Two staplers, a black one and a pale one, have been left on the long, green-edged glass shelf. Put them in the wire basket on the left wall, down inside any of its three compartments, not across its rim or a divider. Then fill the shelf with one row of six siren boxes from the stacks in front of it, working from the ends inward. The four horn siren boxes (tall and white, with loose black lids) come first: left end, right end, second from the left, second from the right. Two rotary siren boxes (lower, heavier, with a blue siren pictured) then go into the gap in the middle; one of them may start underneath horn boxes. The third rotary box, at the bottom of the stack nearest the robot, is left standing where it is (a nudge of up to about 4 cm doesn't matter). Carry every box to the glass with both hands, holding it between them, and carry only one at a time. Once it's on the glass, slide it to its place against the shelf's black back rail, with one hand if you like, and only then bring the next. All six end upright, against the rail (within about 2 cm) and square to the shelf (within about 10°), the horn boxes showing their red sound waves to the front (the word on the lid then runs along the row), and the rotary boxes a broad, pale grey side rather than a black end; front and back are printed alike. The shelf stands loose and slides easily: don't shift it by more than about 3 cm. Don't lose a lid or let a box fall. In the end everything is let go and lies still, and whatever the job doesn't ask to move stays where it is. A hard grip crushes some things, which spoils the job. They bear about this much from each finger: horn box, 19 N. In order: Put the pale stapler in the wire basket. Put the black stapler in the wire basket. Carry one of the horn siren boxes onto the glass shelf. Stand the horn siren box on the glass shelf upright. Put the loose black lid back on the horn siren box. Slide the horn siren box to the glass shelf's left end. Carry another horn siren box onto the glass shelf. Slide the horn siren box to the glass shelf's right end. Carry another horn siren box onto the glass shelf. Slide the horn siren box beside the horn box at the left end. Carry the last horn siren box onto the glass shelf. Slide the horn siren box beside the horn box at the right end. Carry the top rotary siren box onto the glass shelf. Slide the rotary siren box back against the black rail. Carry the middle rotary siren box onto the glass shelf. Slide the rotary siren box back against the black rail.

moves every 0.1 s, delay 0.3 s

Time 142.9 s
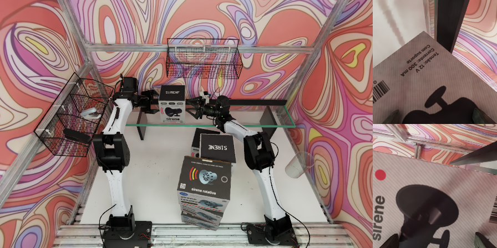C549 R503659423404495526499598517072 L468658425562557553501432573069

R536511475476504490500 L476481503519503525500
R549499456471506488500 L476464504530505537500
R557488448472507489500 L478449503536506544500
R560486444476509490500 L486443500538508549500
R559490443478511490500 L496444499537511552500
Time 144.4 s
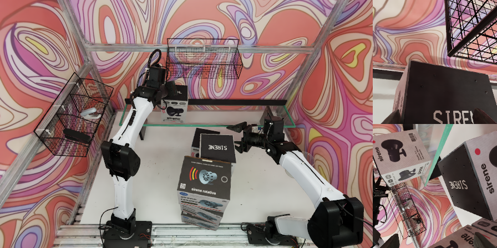C549 R551656368423538551515589456071 L484635425515552584597474499069

R498508457484504510500 L565524507517490516500
R495509467486501508500 L552539517515487509500
R495508481489500506500 L521553531512481502500
R498505491492500504500 L494563540510477497500
R499506497494500502500 L475566536509475498500
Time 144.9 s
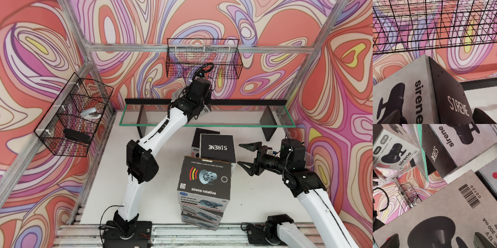C549 R556654343426537556499583444071 L521635421509533594599505489069

R499504498495500502500 L466576530505474501500
R499503498496500502500 L466589524498476507500
R498503498496500502500 L467604522491479510500
R499503498497500502500 L472607521486485512500
R499502499 L475610520482489514500
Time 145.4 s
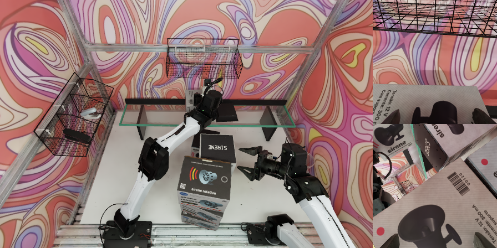C549 R556655340425537554497580441071 L525642428491513599599496509069

L477612520480491515500
L478613520478492515500
L479614520478493516500
L479614520477493516500
L479614520477493516500
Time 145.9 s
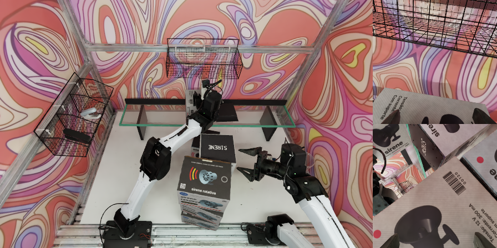C549 R555656340424538553496578438071 L523640428483504598598489518069

L479614520477493516500
L479614520477493516500
R509497520512496490500 L485584515483495512500
R517495540523493480500 L490554509489497508500
R525493562533488473487 L494527505494498504500
R527488572540483471487 L498499501499500501500
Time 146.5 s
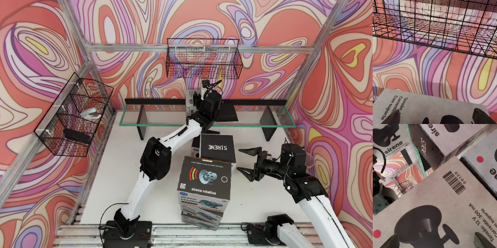C549 R555656340424538553496579438071 L523640428482504598598489518069

R526484573547478470478 L493490498
R525483571551474470484 L487479495
R524479568555472471477 L474481487491511502500
R525479568556472472485 L462482479485522502500
R524483565557473473479 L441485482485524495500
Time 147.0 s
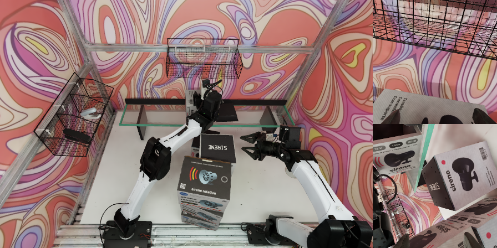C549 R565660365429545554527589463047 L523639428483504598598490517069

R524485562557474473486 L432489491487523487500
R524484557558476473486 L432506499490519485500
R524483554559478474493 L439524503491518488500
R520484551558479475500 L451539507494515495500
R516487550556480477500 L459538511500513501500
